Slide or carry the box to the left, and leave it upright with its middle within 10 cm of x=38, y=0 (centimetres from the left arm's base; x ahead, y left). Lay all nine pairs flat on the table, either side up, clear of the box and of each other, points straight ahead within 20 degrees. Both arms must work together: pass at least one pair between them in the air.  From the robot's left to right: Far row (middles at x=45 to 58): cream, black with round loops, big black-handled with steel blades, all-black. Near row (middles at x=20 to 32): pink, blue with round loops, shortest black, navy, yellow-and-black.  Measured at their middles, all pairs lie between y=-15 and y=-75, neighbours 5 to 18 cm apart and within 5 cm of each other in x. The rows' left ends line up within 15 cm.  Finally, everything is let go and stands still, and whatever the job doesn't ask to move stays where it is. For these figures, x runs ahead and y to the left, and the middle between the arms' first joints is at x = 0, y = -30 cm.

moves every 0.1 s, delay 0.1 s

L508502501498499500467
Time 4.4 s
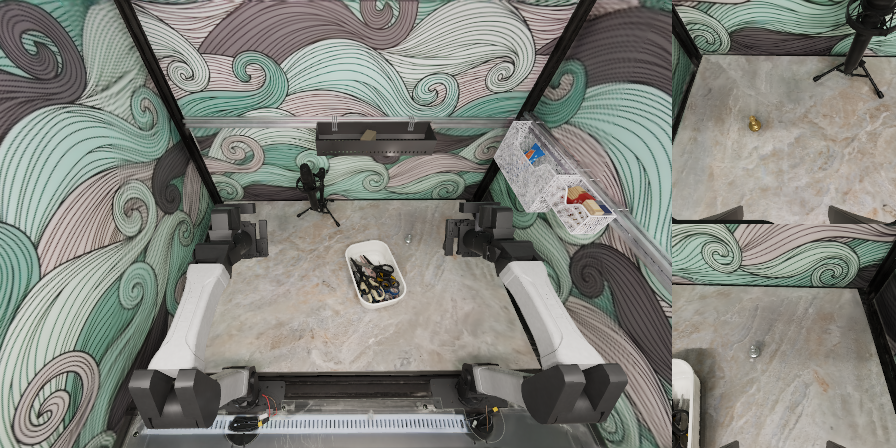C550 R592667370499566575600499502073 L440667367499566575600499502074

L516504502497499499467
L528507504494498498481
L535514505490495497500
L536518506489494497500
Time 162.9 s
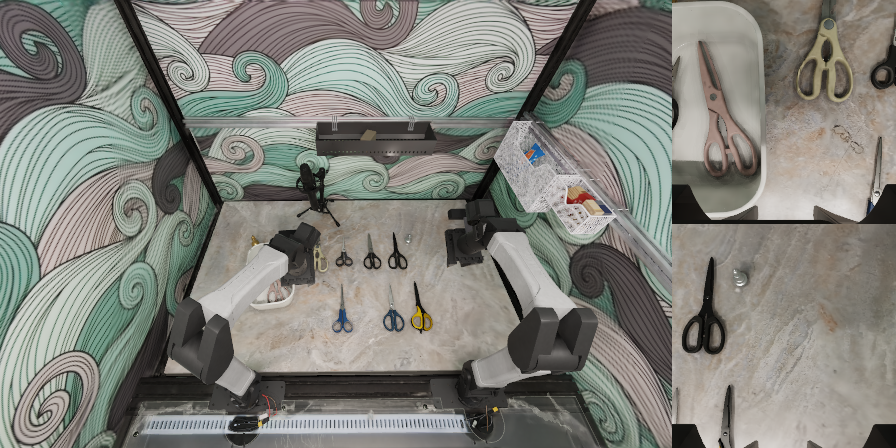C550 R594684363499592540600500503041 L472693350494593535599502512048

L468490501499494498500
L471490500500495498500
L475491500500496497500
L474491501500495497500
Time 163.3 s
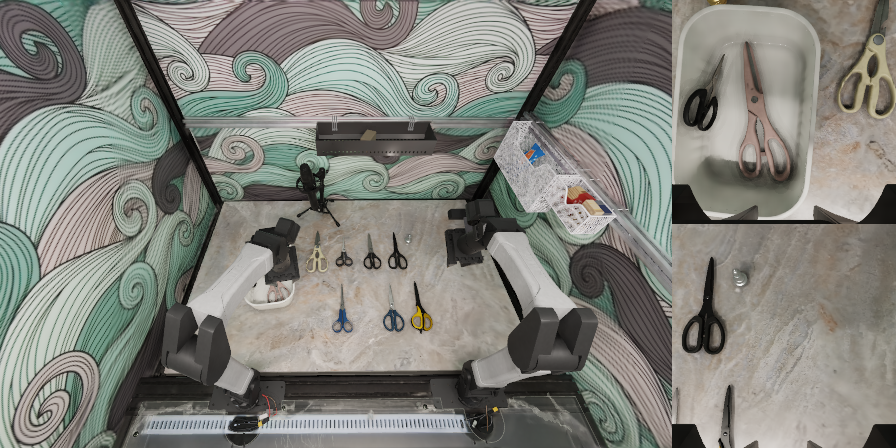C550 R594684363499592540600500503041 L460692352489594533597503523048

L478491499500496498500
L483491499500497498500
L487491499501499497500
L489490500501499497500
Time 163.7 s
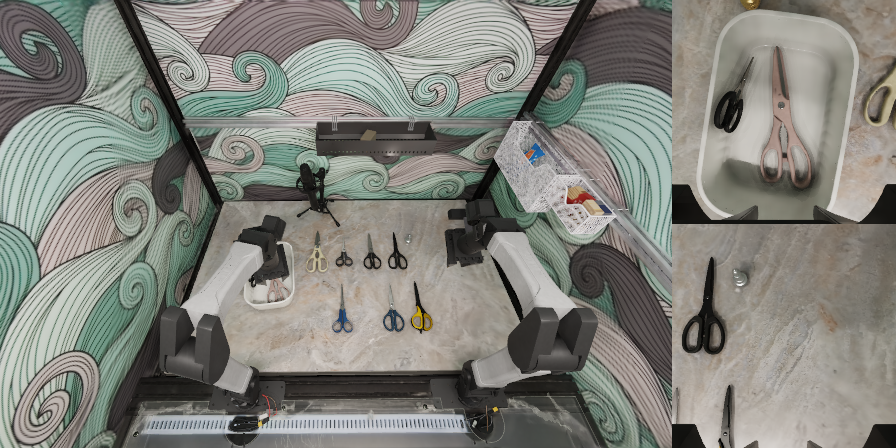C550 R594684363499592540600500503041 L452692353486594531595504530048

L491490500501499497500
L492490500501499497500
L492489501502499497500
L492489502502499497500
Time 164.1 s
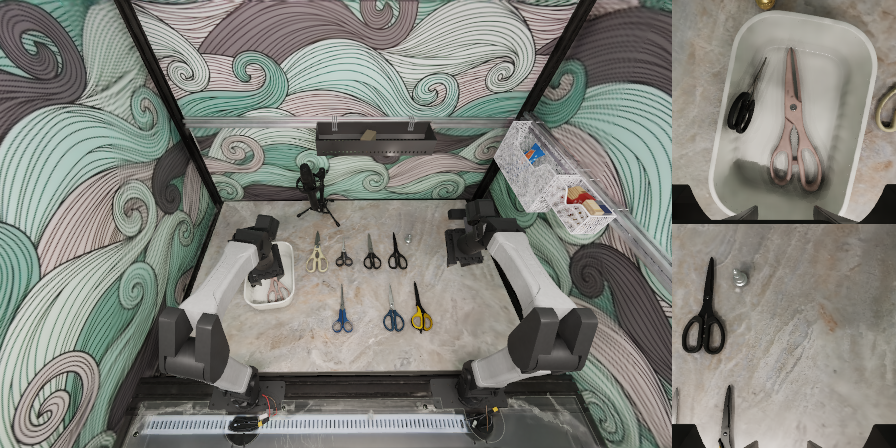C550 R594684363499592540600500503041 L449692352486594530594504533048

L494489502502500497500
L497489501502501497500
L499489501502502498500
L500489502503502498500
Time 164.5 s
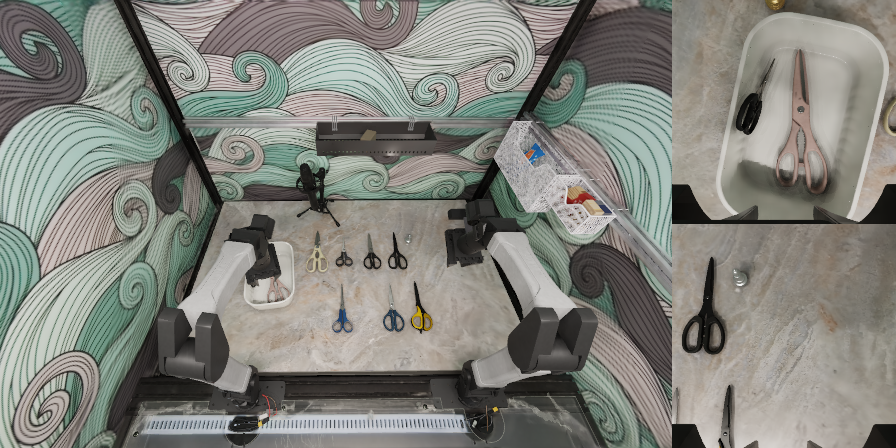C550 R594684363499592540600500503041 L447692352485595529594504535048

L500489502503502497500
L500489502503501497500
L500489502503501497500
L501489502503501498500
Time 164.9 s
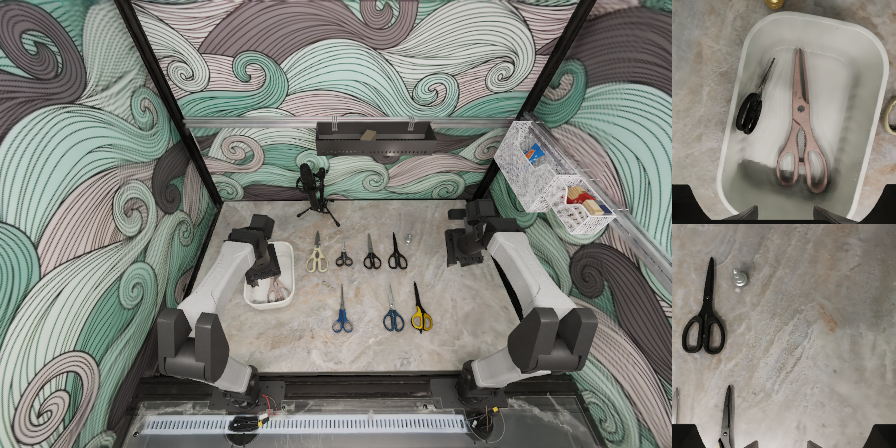C550 R594684363499592540600500503041 L447692352486595529594504534048

L501490503503501499500
L501493503
L500497502
hold
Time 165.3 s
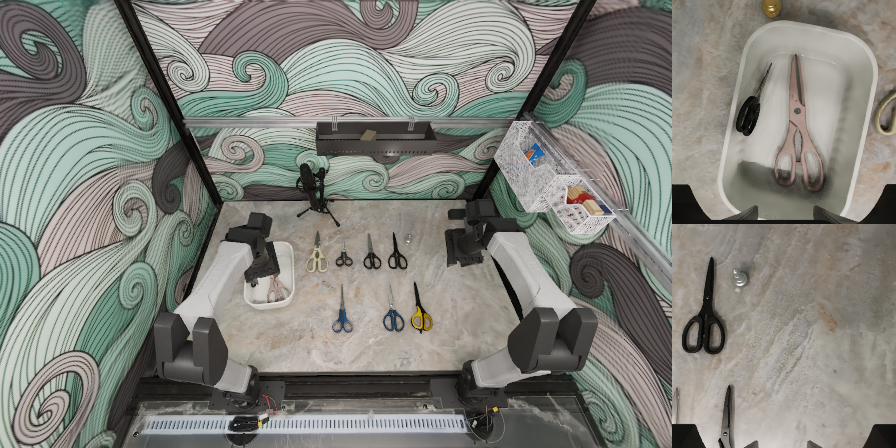C550 R594684363499592540600500503041 L447690353487594532594501533048

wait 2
L499512504498500500495
L498524507497500501495
L496535516497499501500
L495546517495499502500
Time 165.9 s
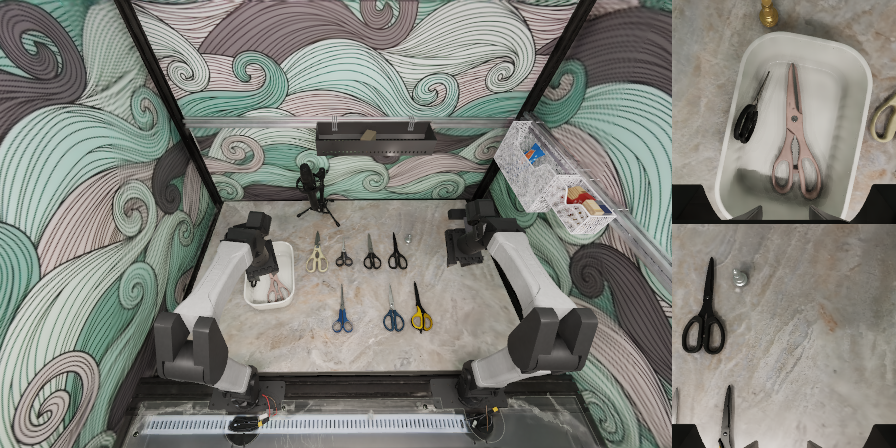C550 R594684363499592540600500503041 L447690356488593535594500534041

L494551513492499503500
L494551512492500503500
L493549514494499503500
L493547512495499503500
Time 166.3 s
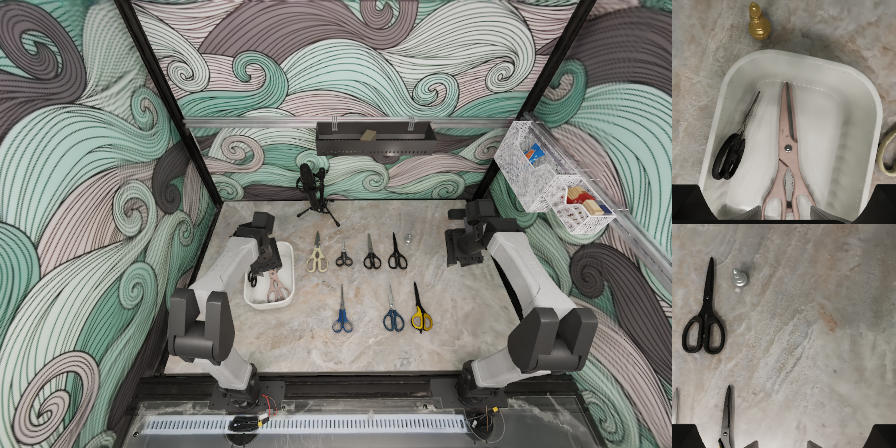C550 R594684363499592540600500503041 L446700366487592536594500534042

L494539502494499503500
L495537497492500503500
L495535496492500503500
L495536497493499503500
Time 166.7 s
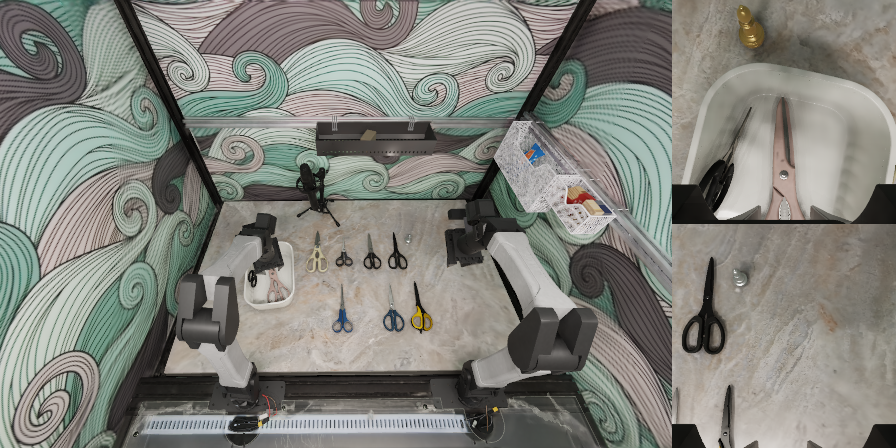C550 R594684363499592540600500503041 L445708371487592536594500534042

L495531495493499503500
L495529493493499503500
L495528491493499503500
L495528492493499502500
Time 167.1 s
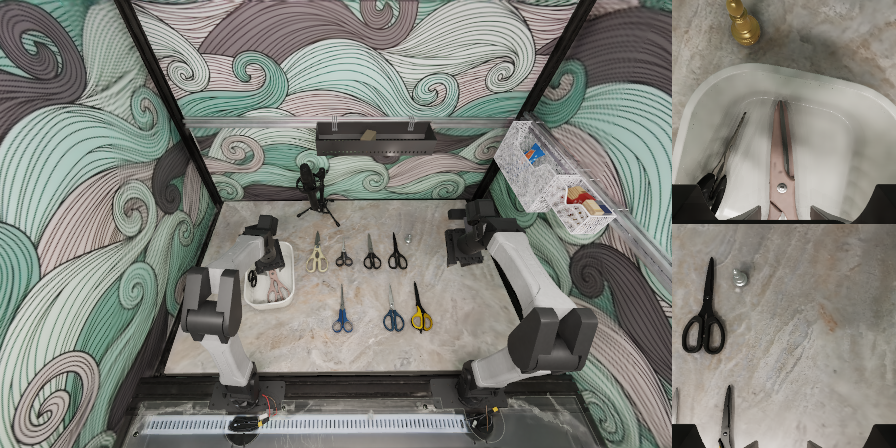C550 R594684363499592540600500503041 L445712372487593535594501534043

L495527490493499503500
L495525490493499503500
L496522490492499503500
L496520490493499503500
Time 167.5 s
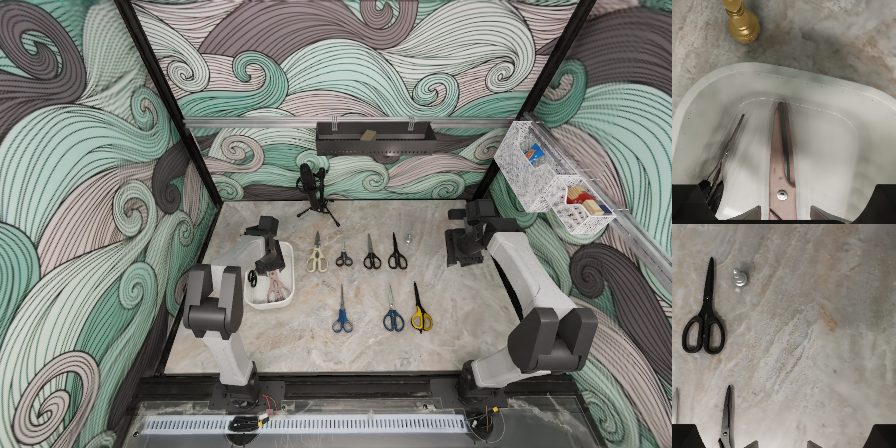C550 R594684363499592540600500503041 L445714373486593533594501535043

L496519491493499502500
L496516493494499502500
L496515493495499502500
L498512497497500501500
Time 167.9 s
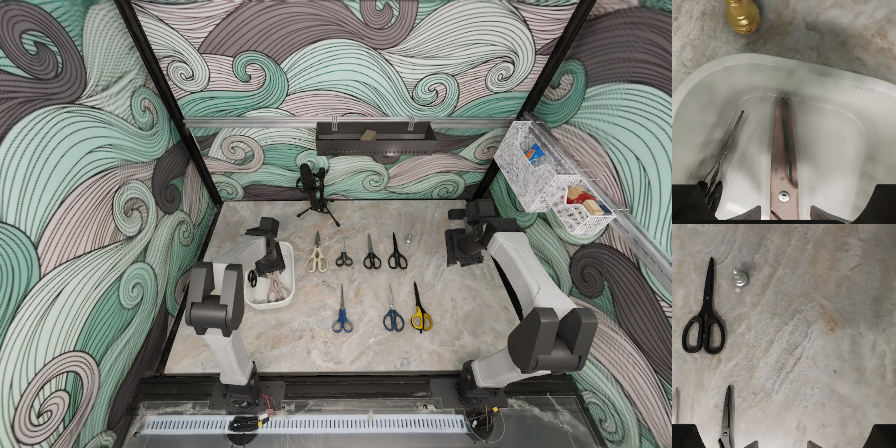C550 R594684363499592540600500503041 L445717372486594530594503535043

L500507501500500500500
L500505502
L500505501
L500505499
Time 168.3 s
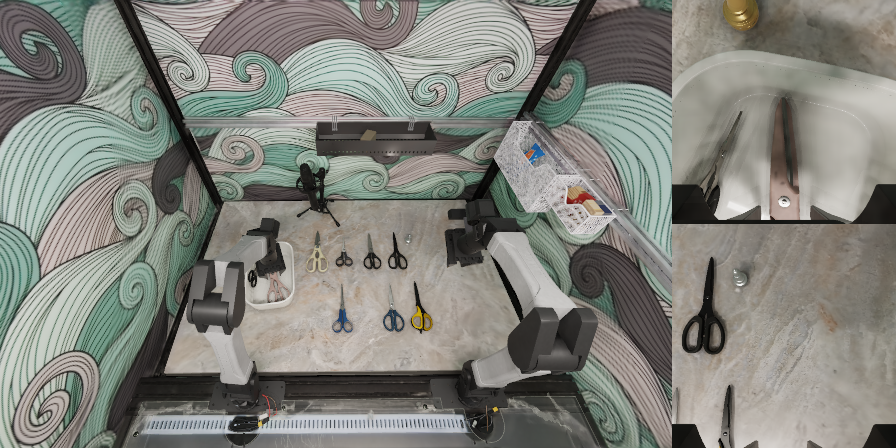C550 R594684363499592540600500503041 L445718372486594530594503535043

L500504499
L500504499
L500504499
L500504499
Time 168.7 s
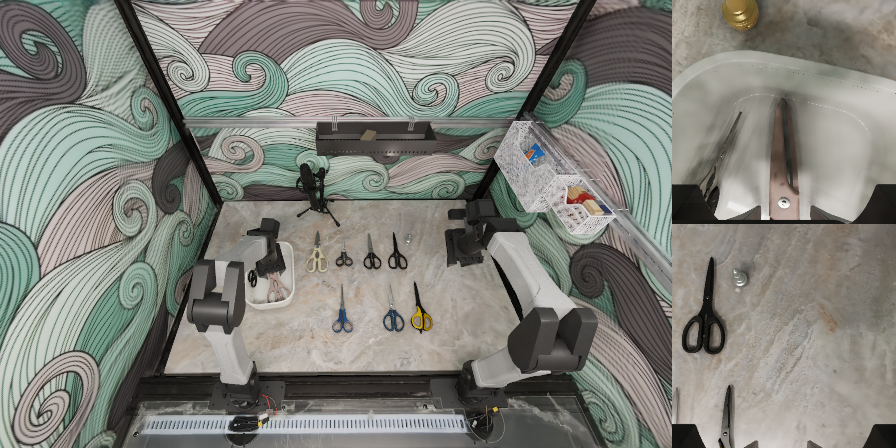C550 R594684363499592540600500503041 L445718372486594530594503535043

L500504498
L500503498
L500502498
L500501498
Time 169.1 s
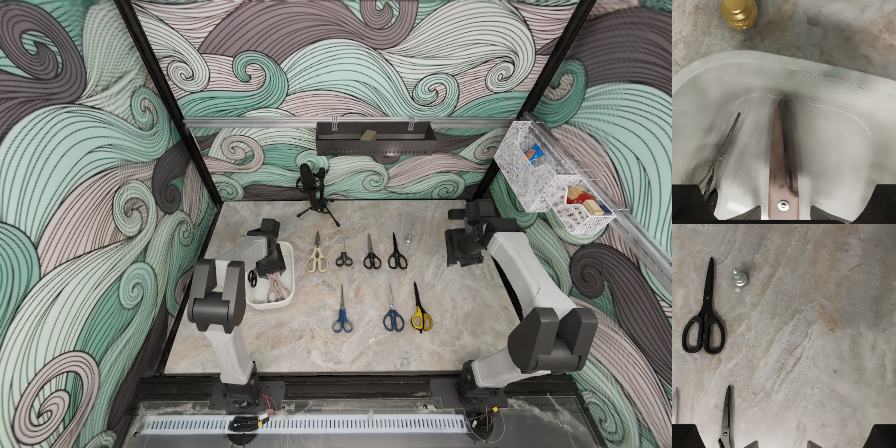C550 R594684363499592540600500503041 L445719372486594530594503535043

hold
hold
hold
L500500500500500500460
